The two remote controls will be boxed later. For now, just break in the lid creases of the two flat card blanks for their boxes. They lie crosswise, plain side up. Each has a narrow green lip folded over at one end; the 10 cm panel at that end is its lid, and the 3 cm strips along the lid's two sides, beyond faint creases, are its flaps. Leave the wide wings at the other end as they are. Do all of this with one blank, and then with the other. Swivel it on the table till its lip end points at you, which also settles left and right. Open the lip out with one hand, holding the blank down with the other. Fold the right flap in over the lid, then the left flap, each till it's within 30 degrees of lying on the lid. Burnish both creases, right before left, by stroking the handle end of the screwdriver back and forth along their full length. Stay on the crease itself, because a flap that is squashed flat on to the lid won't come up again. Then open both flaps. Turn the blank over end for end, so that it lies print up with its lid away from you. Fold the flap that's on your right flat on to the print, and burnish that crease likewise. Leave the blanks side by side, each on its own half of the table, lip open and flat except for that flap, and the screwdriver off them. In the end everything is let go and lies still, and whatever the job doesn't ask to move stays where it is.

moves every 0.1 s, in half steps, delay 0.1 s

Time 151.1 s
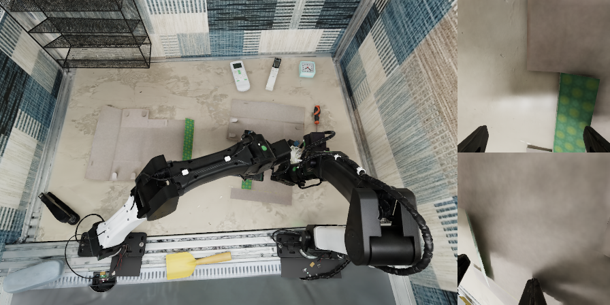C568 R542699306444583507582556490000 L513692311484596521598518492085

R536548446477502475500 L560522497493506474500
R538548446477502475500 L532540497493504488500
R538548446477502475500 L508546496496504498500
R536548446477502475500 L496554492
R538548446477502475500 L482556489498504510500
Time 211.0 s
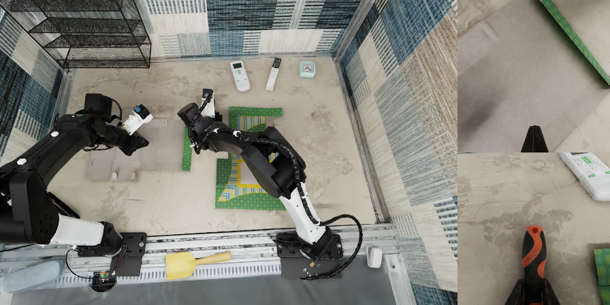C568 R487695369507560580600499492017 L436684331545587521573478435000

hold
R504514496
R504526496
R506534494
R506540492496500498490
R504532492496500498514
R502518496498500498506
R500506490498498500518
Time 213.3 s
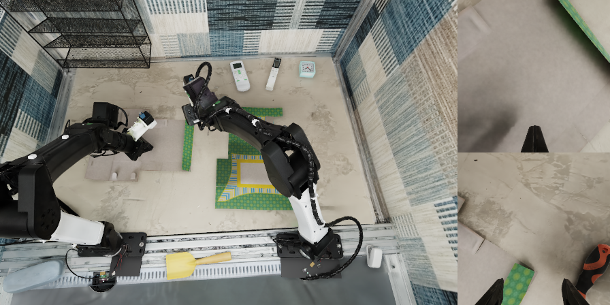C568 R470684363455579541581517556055 L437692330546586522572478435000

R456522450458428508505 L498506496
R460516462468440509500 L498506496
R465524476480456509500 L498506496
R466534488487466511500 L496506496
R477544479490476508500 L496506496
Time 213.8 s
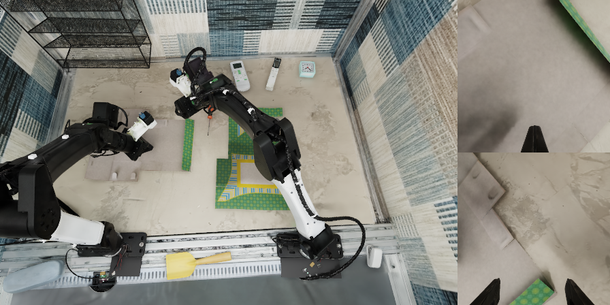C568 R462685366442580518562527574059 L437693330546586522573478435000

R483544475490484506500 L498504496
R487526471492488504500 L498504496
R489512475492490504500 L498502496
R491510478494490506500 L498502496
R491508478494490506500 L500502496
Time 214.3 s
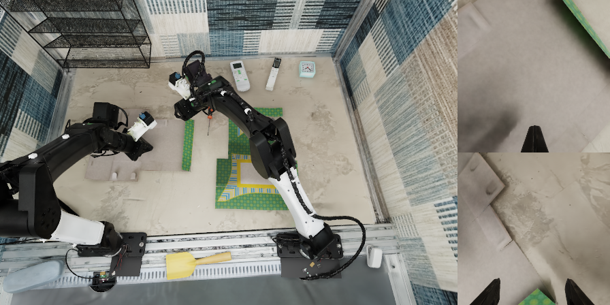C568 R461688365442580516560528575059 L437693330545587521573478435000

R491508478494490506500 L500502496
R491508478494490506500
R491506478494490506500
R491508478492490504500
R493502480494490504500
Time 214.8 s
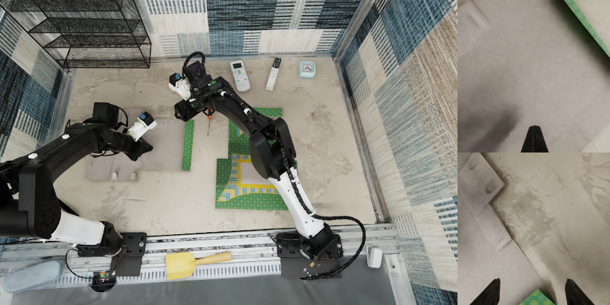C568 R461690365442580515559529575059 L437693330545587521573478435000

R493500484496492504500
R495500488496494502500
R498502490
R500502494
R500502496
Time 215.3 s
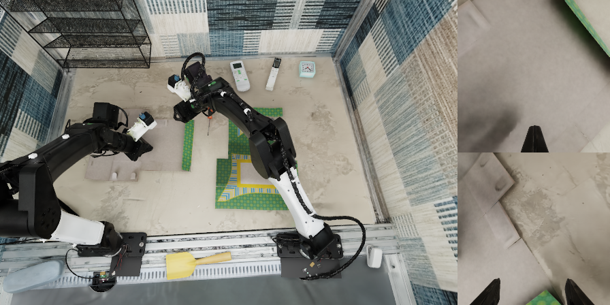C568 R460689363439579511556532577059 L437693330545587521573478435000

hold
hold
hold
hold
hold
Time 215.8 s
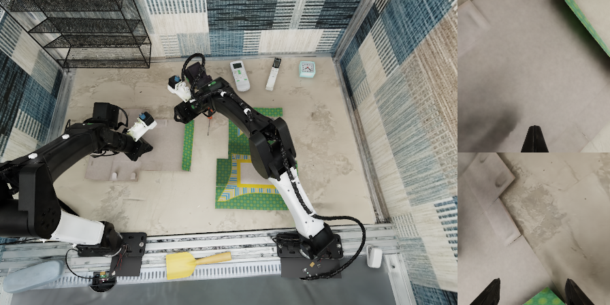C568 R461690362440579510556532576059 L437693330545587521573478435000

hold
hold
R500506500
R500506500
R500506500
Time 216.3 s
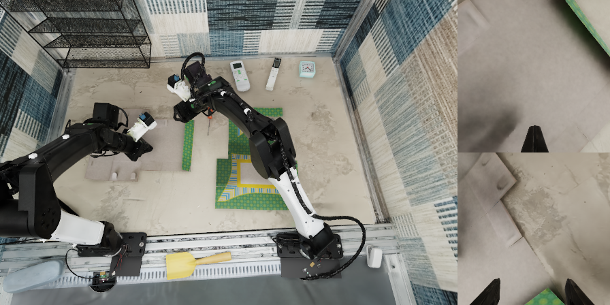C568 R460689363440579511556532577059 L437693330545587521573478435000

R502504500
hold
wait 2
R498500500506500502500 L498518500
R494500500510500506500 L498534500502504500500
R496520494508500504500 L500540502
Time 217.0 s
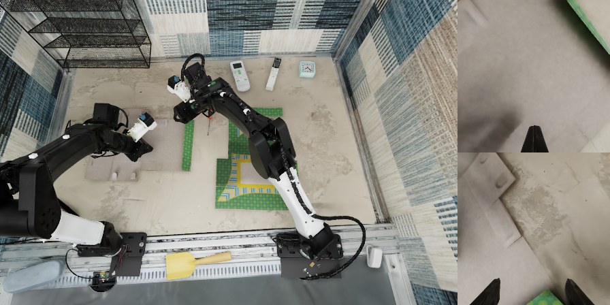C568 R460693362440580509556533576059 L437695329545587520572477435000

R496520498506500504500 L502534508
R490498502510500506500 L499526512506500500500
R492506496506500504500 L498526508504500500500
R494498494504504502500 L494530494496498504500
R496488494504508502500 L489534481490498508500
